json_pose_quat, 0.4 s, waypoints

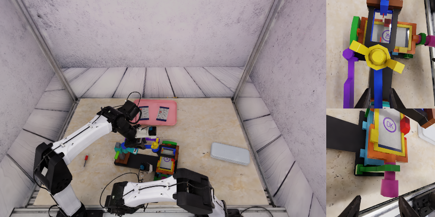R 106 -35 109, 53 -43 -73, -14 -89 43, 51. L 269 25 183, -6 -49 -87, -100 6 3, 24. Camera -133 -67 892, 66 0 -75, 0 -100 0
{"right": {"position": [0.106, -0.035, 0.109], "rotation": [0.231, 0.930, -0.006, 0.286], "gripper": 0.051}, "left": {"position": [0.269, 0.025, 0.183], "rotation": [0.195, 0.665, -0.701, 0.164], "gripper": 0.024}}

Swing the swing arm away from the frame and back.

{"right": {"position": [0.106, -0.048, 0.118], "rotation": [0.263, 0.922, 0.005, 0.285], "gripper": 0.052}, "left": {"position": [0.271, 0.015, 0.171], "rotation": [0.187, 0.666, -0.701, 0.174]}}
